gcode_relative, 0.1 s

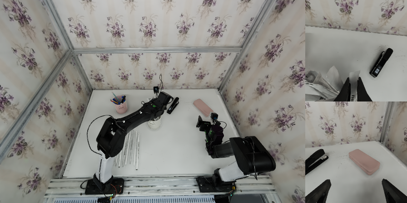R 364 -314 118, 98 -13 -17, -14 -99 -4, 84. L 459 8 178, 81 -3 -59, 4 -99 10, 9. Camera -126 51 877, 65 -1 -76, -2 -100 0

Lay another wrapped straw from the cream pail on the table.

T2 G91 G1 X-0.2 Y0.1 Z-0.3 A0.0 B0.0 C0.0 S7.8
